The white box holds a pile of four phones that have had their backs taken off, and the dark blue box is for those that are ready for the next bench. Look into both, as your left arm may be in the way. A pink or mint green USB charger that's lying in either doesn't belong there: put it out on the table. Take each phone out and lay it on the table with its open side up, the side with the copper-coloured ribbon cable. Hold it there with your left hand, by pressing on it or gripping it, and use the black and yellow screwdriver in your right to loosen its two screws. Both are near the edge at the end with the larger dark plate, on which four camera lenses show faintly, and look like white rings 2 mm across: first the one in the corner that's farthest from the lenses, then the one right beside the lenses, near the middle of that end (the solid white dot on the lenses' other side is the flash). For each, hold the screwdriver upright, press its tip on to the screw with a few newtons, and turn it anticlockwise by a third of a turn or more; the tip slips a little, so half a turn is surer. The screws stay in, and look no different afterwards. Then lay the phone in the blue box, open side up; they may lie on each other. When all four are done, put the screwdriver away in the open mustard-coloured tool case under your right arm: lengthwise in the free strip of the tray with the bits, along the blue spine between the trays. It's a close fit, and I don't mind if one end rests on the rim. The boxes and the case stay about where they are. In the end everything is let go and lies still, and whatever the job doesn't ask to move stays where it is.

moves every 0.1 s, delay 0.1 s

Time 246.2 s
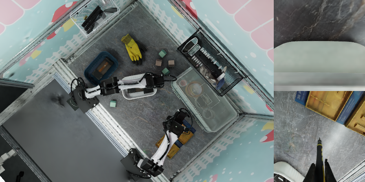C587 R553847219501600497469498405015 L520878282498600500519500402073

L500491500
L500482500
L499468500
L497458500
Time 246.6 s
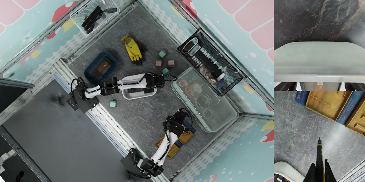C587 R553847219501600497469498405015 L521876282498600500519500402073

L494465500
L492461499
L490457499
L491460499
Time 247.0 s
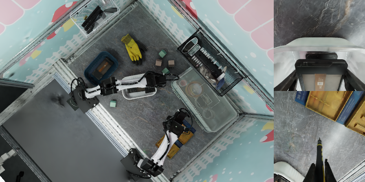C587 R553847219501600497469498405015 L522867283499600500519500402073

L491459496
L487461492
L487463485500506502490
L488469481500513502490
